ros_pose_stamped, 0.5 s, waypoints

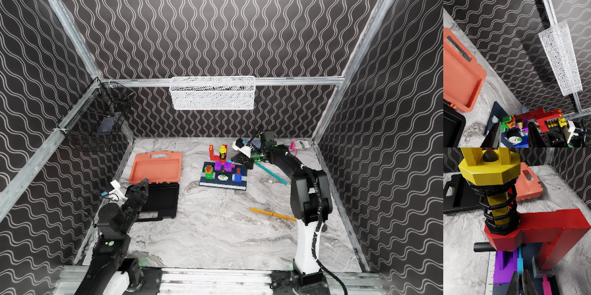R 461 -70 164, 15 89 -43, 99 -16 0, 5. L 293 285 224, 99 -14 -9, 1 -47 88, 28. Camera -82 -44 870, 66 4 -75, 3 -100 -3
right_pose: {position: {x: 0.4606, y: -0.0704, z: 0.1638}, orientation: {x: -0.644, y: -0.550, z: -0.406, w: 0.343}}
right_gripper: {position: 0.0046}
left_pose: {position: {x: 0.2930, y: 0.2854, z: 0.2235}, orientation: {x: 0.656, y: 0.336, z: 0.552, w: 0.390}}
left_gripper: {position: 0.0279}

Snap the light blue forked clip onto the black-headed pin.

right_pose: {position: {x: 0.4624, y: -0.0657, z: 0.1625}, orientation: {x: -0.631, y: -0.566, z: -0.403, w: 0.346}}
right_gripper: {position: 0.0000}
left_pose: {position: {x: 0.2930, y: 0.2853, z: 0.2236}, orientation: {x: 0.655, y: 0.337, z: 0.552, w: 0.390}}
left_gripper: {position: 0.0281}
